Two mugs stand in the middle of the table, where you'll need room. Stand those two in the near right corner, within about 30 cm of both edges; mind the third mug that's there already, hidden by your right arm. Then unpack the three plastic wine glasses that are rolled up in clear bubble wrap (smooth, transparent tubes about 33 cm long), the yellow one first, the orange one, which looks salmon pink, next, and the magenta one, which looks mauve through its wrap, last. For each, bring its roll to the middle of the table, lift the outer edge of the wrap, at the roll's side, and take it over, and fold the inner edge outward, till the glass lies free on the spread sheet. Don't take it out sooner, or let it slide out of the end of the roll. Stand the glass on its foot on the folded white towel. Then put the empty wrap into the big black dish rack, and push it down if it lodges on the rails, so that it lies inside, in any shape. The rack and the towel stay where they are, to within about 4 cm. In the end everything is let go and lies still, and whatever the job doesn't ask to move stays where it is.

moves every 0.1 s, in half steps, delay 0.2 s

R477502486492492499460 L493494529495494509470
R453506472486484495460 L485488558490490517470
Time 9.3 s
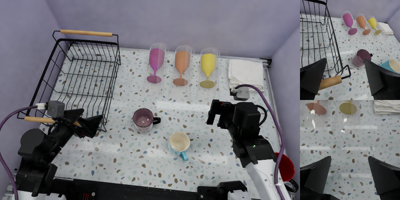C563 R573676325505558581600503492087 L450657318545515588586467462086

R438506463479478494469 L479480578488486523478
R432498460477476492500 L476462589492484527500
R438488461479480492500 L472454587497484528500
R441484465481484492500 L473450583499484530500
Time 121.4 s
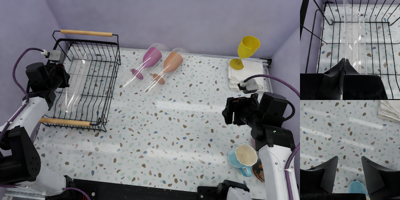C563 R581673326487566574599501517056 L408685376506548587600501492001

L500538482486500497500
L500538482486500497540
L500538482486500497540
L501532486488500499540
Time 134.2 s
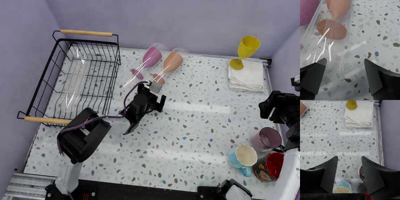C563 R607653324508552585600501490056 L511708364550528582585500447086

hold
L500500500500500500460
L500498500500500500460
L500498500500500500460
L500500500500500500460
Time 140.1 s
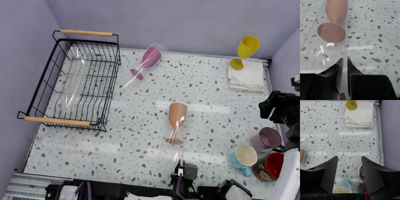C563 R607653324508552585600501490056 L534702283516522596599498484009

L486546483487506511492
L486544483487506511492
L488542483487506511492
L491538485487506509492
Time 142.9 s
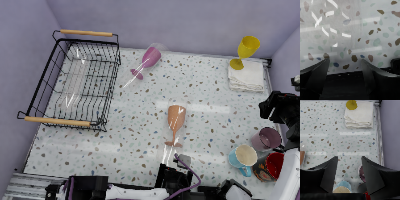C563 R607653324508552585600501490056 L524712267512580558597503476072

L517422555537498487500
L517424557535498487500
L517434553535496487500
L513448551533494491500
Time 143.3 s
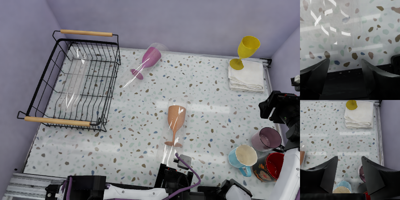C563 R607653324508552585600501490056 L524709267514580558596502473072

L506466548532494493500
L502480542528494497500
L499486536524494498500
L499490528518494498500
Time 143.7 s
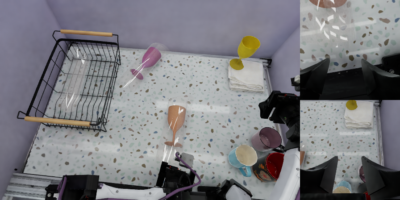C563 R607653324508552585600501490056 L526704270517576563596500473072

L500494522514494499500
L499496514510496499500
L501500508506498499500
L500504504
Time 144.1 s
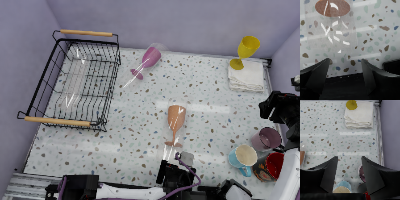C563 R607653324508552585600501490056 L526702273516571569597502475072

L500506500
L500508498
L498508496
L498508496
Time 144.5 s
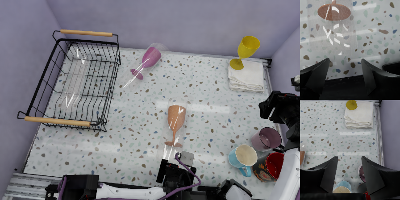C563 R607653324508552585600501490056 L526702274517570570597501475072

L498508496
L498508498
L498508496
L498508496
L500508504
L503510508498498502500
L505510514
L509510515498496502500
L513506515
L517500512498498498500
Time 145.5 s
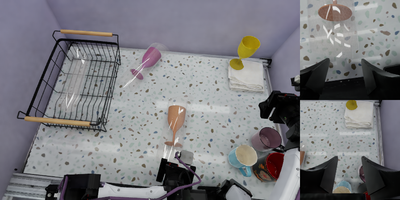C563 R608653324508552585600501490056 L526703275514570570597503477072

L515496507
L514494503
L512494499
L512494499
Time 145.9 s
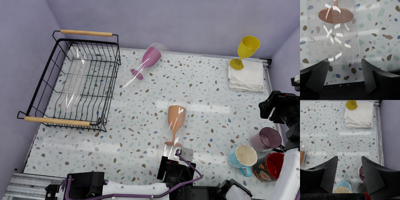C563 R608653324508552585600501490056 L527704277513570570598503479072

L510496499
L510494499
L510496497
L506498497
L504500498
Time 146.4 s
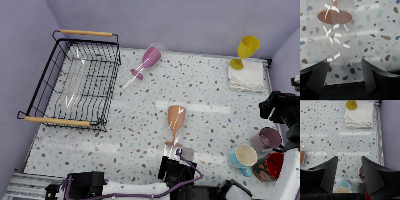C563 R608653324508552585600501490056 L528703277514570570598502479072

hold
hold
hold
hold
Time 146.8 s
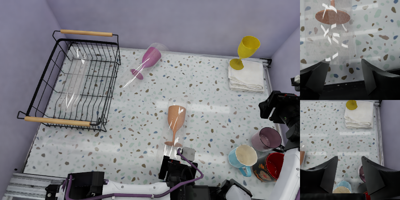C563 R608653324508552585600501490056 L528703277514570570598502478072

hold
L500498500500498500460
L500498498500498500460
L498500498500498500460
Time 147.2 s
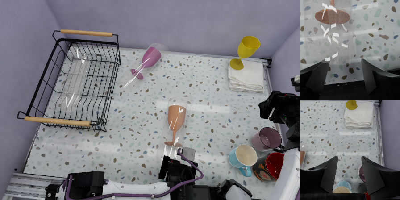C563 R608653324508552585600501490056 L528703277515570569598502478062

L494502499500500502466
L496486498499498486471
L498472496495498472486
L498458496492498459500
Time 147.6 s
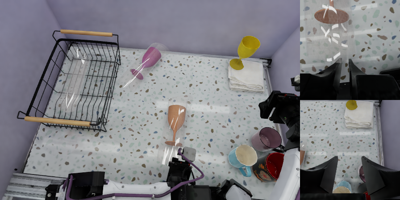C563 R608653324508552585600501490056 L529703277515570569598501478000

L504438498491498445500
L508428499490498435500
L506432499490500433500
L502442500490500433500
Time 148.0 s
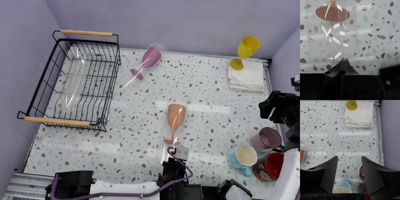C563 R608653324508552585600501490056 L526699277526569567597485479000

L500446502490500433500
L498448502490500433500
L496448502490500433500
L494452503490500431500
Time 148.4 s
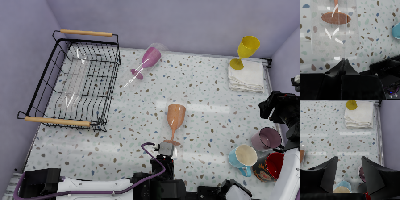C563 R608653324508552585600501490056 L522695277542564565590461481000

L490456503489502429500
L486460503489502429500
L482460504489502429500
L486458501492502430500
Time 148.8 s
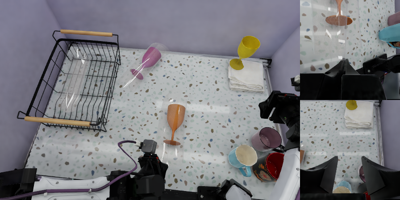C563 R608653324508552585600501490056 L516694279556555562578439484000

L490456501492502434500
L496456500493504440500
L506454497496504452500
L506454497496504456500
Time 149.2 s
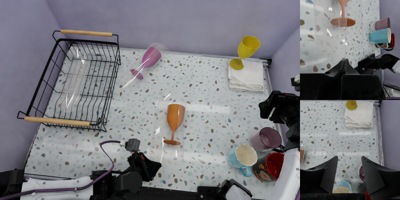C563 R608653324508552585600501490056 L510695280566544561563423488000

L502456496498504460500
L494464497497504462500
L488466497497504462500
L490464497499504462500
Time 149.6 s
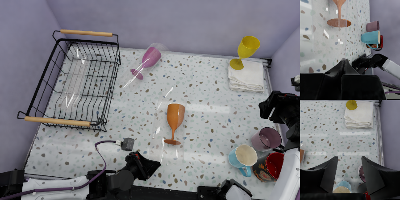C563 R608653324508552585600501490056 L510693280571537560553416489000

L494464497499504466500
L500464496499504472500
L503464494500504478500
L503470494500502482500
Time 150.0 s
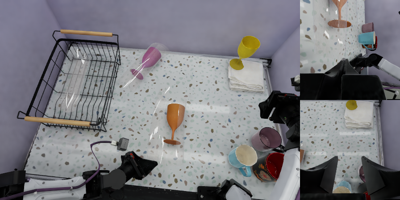C563 R608653324508552585600501490056 L508693281574531560545411491000

L501474494501502484500
L501476494501502486500
L500478496503502488500
L502480496501502490500
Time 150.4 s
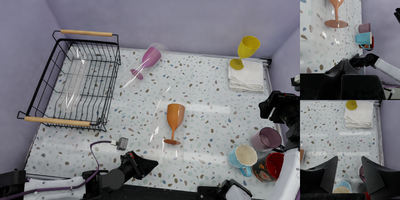C563 R608653324508552585600501490056 L508691281575529559542410491000

L502486498501502494500
L502494498
hold
L500504498
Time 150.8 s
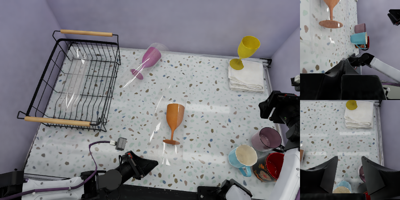C563 R608653324508552585600501490056 L508688280577525559537408490000

L500506500
L498506500
L498506500
L500506500
L500506500
L500506500
L500506500
L500506500
L500504500
L500504498
L500504498
L500504500
L498504500
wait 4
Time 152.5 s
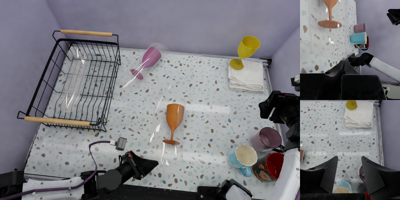C563 R608653324508552585600501490056 L508689280577525559537408490000

hold
hold
hold
hold
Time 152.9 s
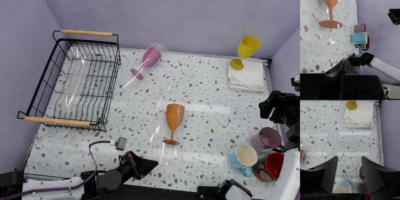C563 R608653324508552585600501490056 L508689280577525559538408490000

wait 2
L500496500500500498530
L500498500500500498530
L500498500500500498526
hold
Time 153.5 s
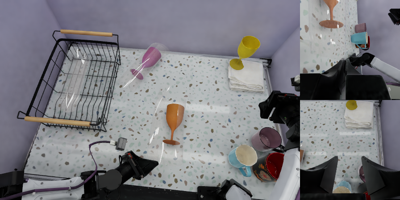C563 R608653324508552585600501490056 L508689280577526559538408490028

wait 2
L502496500
L512494495499500514500
L521492490499498528500
L529490487498498542500
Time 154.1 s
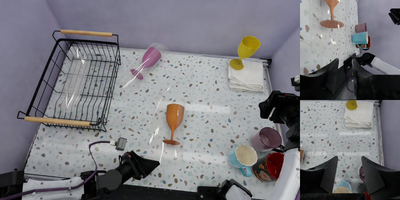C563 R608653324508552585600501490056 L508690280576526559539409490030

L533488487499496550500
L521508490497492560500
L511528491498492568500
L507538491499490572500
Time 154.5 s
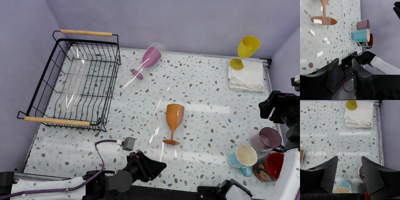C563 R608653324508552585600501490056 L515683277573537558551415490030

L501536492499490572500
L499528492498490570500
L497520492500490568500
L493520509500490568470
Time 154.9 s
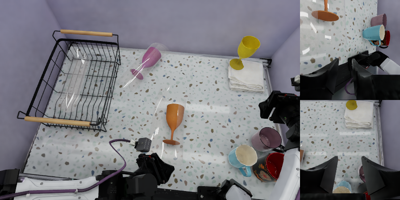C563 R608653324508552585600501490056 L521684275559557557574433491030

L488520527500490568470
L483522560502490568481
L479520582502492566500
L473518577503494554500
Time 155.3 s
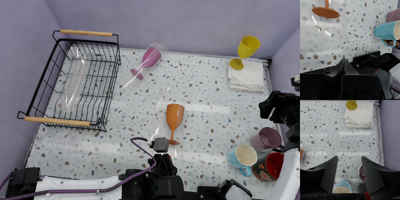C563 R608653324508552585600501490056 L526685275541571557588454493000

L473518575501498554500
L476516570499502552500
L486510564498502546500
L481514574498500544500
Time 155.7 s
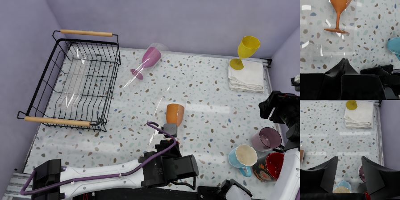C563 R608653324508552585600501490056 L526686288524577559596474496000

L473518577496500543500
L478516584496502541500
L463528584497502534500
L449542577497502530500
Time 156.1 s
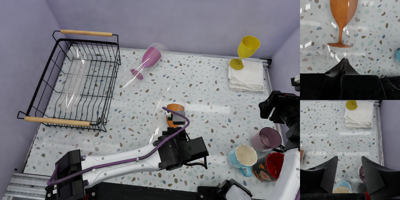C563 R608653324508552585600501490056 L528687301511580559599488498000

L441546562496504526500
L432550544498504520500
L425554531499504514500
L416550522499504508500
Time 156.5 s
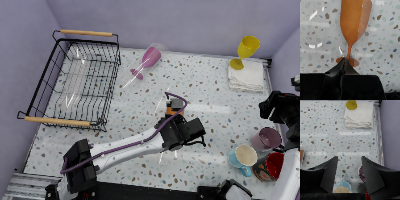C563 R608653324508552585600501490056 L521693312503581558600498498000

L446510519
L454488524507502489500
L452488526507502489500
L428508521506502495500
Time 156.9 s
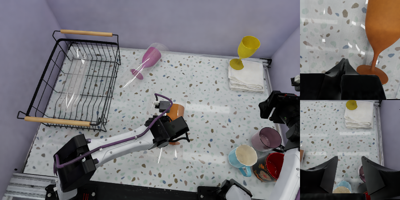C563 R608653324508552585600501490056 L509702315499583556600504497000

L418518524
L422524525
L440518522
L444520521504502496500
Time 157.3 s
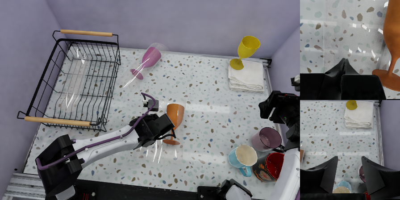C563 R608653324508552585600501490056 L496707316499583556600504497000

L446524523503502494500
L453520518504502496500
L513482507504516496500
L578440495506534495500
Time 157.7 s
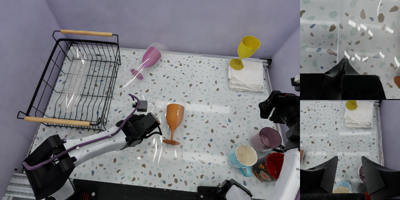C563 R608653324508552585600501490056 L485713318499583556600503498000

L609424488506540495500
L617424485504542496500
L595448481498538502500
L551482481495526511500
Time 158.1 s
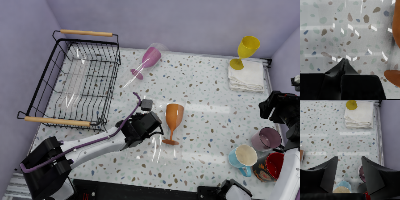C563 R608653324508552585600501490056 L499703318513580559598497481000

L550496477493526513500
L560498476495528512500
L582490476497534510500
L567492482497528506500
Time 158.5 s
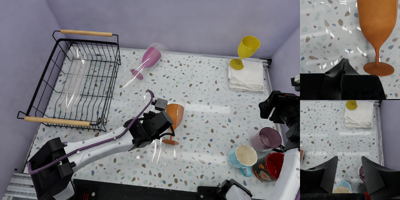C563 R608653324508552585600501490056 L509700316520581556595499468000

L566496480497522506500
L567500482497514508500
L579500483497512506500
L586510476497510506500
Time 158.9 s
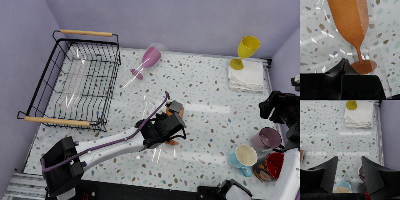C563 R608653324508552585600501490056 L522699314527581553590499456000

L580518475497504508500
L564518480497500508500
L561528482499496506500
L547530486499494506500
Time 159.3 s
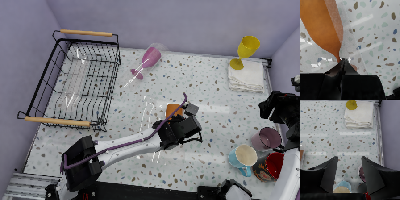C563 R608653324508552585600501490056 L535700312529581551587499451000

L543530492501494506500
L530522495501494506500
L524518496503492506500
L518516496503492506500
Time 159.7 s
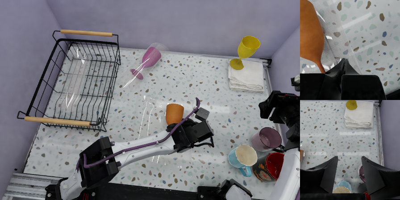C563 R608653324508552585600501490056 L543705309529582549587499450000

L520514498502492504500
L518516496502494504500
L512516499503494506500
L512514499503494506500
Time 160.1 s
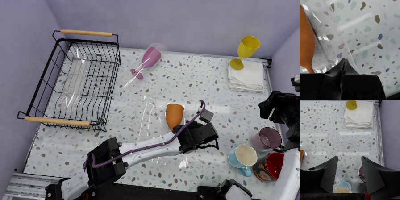C563 R608653324508552585600501490056 L547707309529582550587499451000

L512512499502494504500
L512512497502494504500
L508510497502494504500
L506506499502494504500
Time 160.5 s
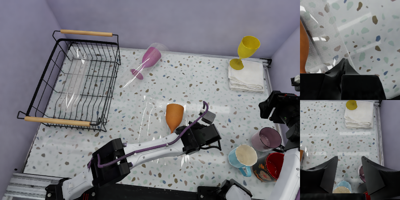C563 R608653324508552585600501490056 L549709308529582549587499451000

L500504500502494504500
L498502500502494504500
L498502500502494504500
L498502500502494504500
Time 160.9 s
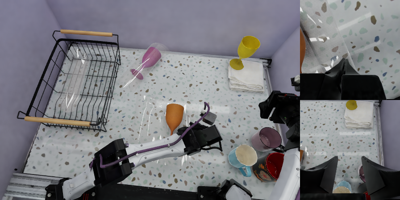C563 R608653324508552585600501490056 L550710308529582550587499451000

L498502500502496504500
L496504500
L496504500
hold
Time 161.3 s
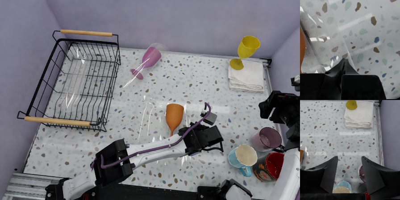C563 R608653324508552585600501490056 L550710308527582551588501453000

hold
hold
hold
hold
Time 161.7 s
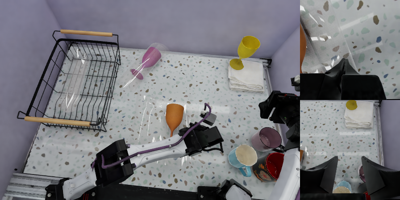C563 R608653324508552585600501490056 L550710308526582551588502453000

L490470503
L480442504
L470414507
L475410508
R472512497490500501480 L469392509501500494500
R445524491480502504480 L459386512501500492500
R420536485470502505485 L445388515501500494500
